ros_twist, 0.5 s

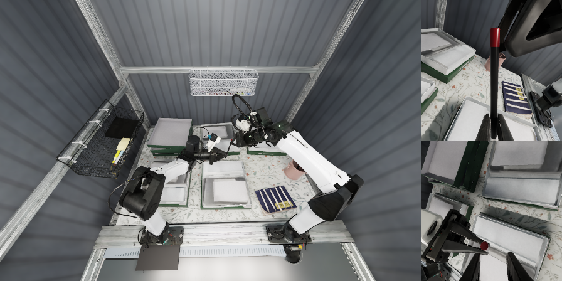R 362 -59 275, 37 50 -79, 30 -86 -41, 28. L 338 -11 204, 8 -98 -16, -89 -15 44, 6. Camera -46 68 798, 63 0 -78, -1 -100 -1

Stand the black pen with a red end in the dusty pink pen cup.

right_twist: {linear: {x: 0.008, y: 0.012, z: -0.018}, angular: {x: 0.00, y: 0.00, z: 0.01}}
right_gripper: {position: 0.028}
left_twist: {linear: {x: 0.000, y: 0.000, z: 0.000}, angular: {x: 0.00, y: 0.00, z: 0.00}}
left_gripper: {position: 0.000}
